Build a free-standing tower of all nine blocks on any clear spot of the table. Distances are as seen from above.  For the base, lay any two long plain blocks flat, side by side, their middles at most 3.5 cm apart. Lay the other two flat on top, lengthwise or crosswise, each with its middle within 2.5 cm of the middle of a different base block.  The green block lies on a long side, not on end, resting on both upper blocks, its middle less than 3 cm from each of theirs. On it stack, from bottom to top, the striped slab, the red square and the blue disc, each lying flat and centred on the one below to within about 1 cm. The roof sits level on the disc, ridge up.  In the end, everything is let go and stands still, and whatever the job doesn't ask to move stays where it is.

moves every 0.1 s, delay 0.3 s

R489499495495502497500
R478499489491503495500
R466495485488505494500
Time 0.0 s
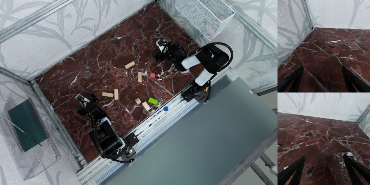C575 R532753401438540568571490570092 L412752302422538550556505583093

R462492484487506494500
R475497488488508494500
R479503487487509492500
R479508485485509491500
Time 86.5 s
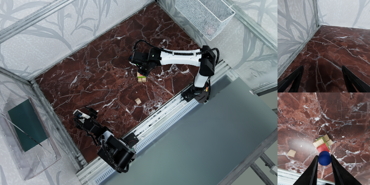C575 R509738351478597514544497590029 L413752281423538552556499583093

R494504498498500502490
R495502498
R494500498498500503490
R494499498499500503490
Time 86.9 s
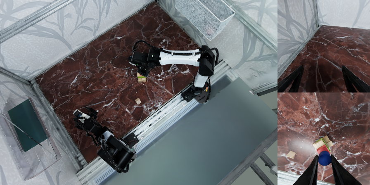C575 R508740352478596514545497589029 L413752281423538552556499583093

R495499498
R495498498
R496499498
R497499498
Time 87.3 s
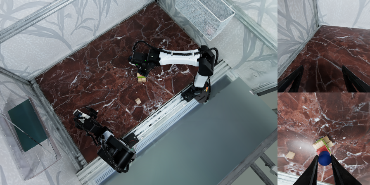C575 R508741352478596514545497589029 L413752281423538552556499583093

R498499499
hold
hold
hold
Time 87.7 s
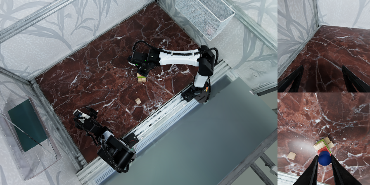C575 R507740352476596514545498589029 L413752281423538552556499583093

hold
R501504500499500498490
R503509500499500497490
R503509500499500497490
R503508500
R502505501500500498534
R501503501500500499534
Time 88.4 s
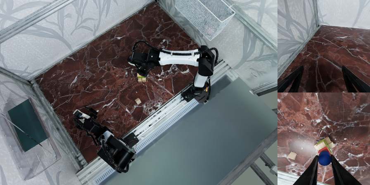C575 R507741351476596513545499590029 L413752281423538552556499583093

R501502501500500499523
hold
R500491501501500502500
R500481501501500505500
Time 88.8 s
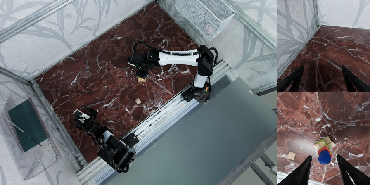C575 R507742351477597513545499590061 L413752281423538552556499583093

R499469492501504505500
R498455484501508505500
R495456471500510505500
R494464460500510504500
R500477459500511502500
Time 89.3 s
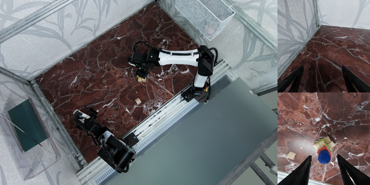C575 R508742351478597513545499589061 L413752281423538552556499583093

R502489461500512501500
R499495463501514501500
R497498466501513501500
R495505466501513501500
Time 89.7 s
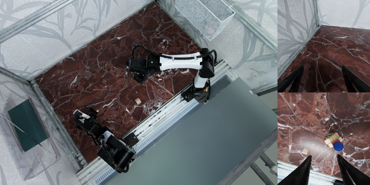C575 R505733338476596513551502586061 L413752281423538552556499583093

R494511467501514501500
R494513469501513502500
R492518471501513503500
R491522473501513503500
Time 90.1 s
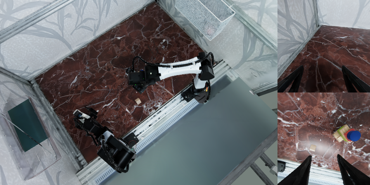C575 R505735326477596514557502582061 L413752281423538552556499583093

R493526476502513503500
R495528482502512502500
R496524488502512503500
R495519493502511503500
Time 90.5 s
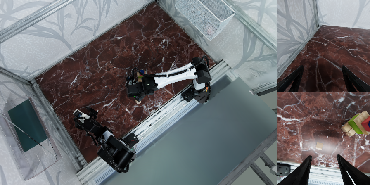C575 R504742314479597515566503575061 L413752281423538552556499583093

R495515495502509503500
R496509497502506503500
R498508498502506502500
R499507499502506502500
